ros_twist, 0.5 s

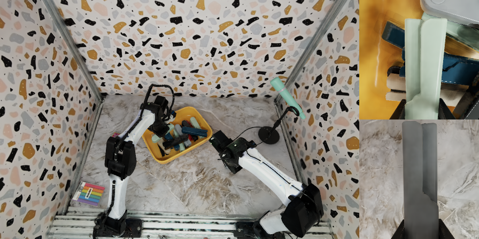R 257 -195 159, 26 -27 -93, -82 -56 -7, 31. L 433 149 103, 11 -8 -99, -67 -74 -2, 30. Camera -90 33 986, 57 2 -82, 2 -100 -1

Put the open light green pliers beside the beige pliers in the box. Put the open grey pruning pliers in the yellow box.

right_twist: {linear: {x: 0.176, y: 0.114, z: 0.026}, angular: {x: 0.08, y: 0.18, z: 1.34}}
right_gripper: {position: 0.000}
left_twist: {linear: {x: 0.001, y: -0.001, z: 0.002}, angular: {x: 0.00, y: -0.01, z: -0.01}}
left_gripper: {position: 0.079}
